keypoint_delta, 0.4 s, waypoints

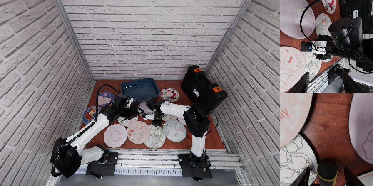R 138 864 389, 1 100 0, 19 0 98, 59. L 0 682 370, 76 59 26, 62 -79 0, 58. Camera 886, 1 78 63, 100 -1 0

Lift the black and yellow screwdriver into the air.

R501507498505501546488500461 L499500500499502499504495500
